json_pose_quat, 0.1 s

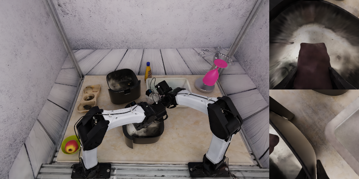R 333 -51 98, 23 38 -90, 74 -66 -9, 11. L 242 41 108, 42 16 -89, 51 -85 9, 53. Camera -176 53 880, 65 2 -76, 0 -100 -3
{"right": {"position": [0.333, -0.051, 0.098], "rotation": [0.130, -0.893, -0.390, -0.186], "gripper": 0.011}, "left": {"position": [0.242, 0.041, 0.108], "rotation": [0.020, -0.935, -0.270, -0.230], "gripper": 0.053}}

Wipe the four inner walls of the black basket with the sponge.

{"right": {"gripper": 0.000}, "left": {"position": [0.252, 0.041, 0.131], "rotation": [0.010, -0.958, -0.181, -0.222], "gripper": 0.013}}
